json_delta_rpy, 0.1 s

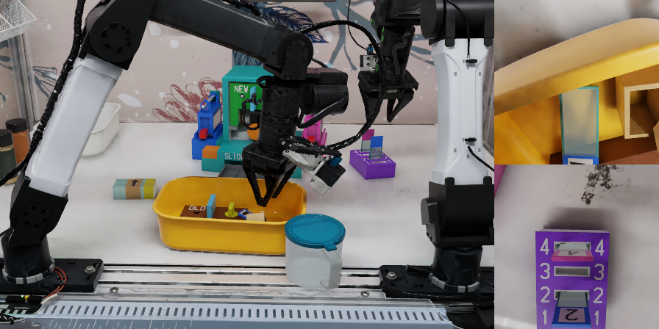R 417 -268 125, 26 5 -96, 22 -98 0, 42. L 148 -40 73, 6 11 -99, -89 46 0, 36. Camera -704 -27 467, 93 2 -37, 3 -100 0

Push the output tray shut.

{"left": {"grip": 0.37}}
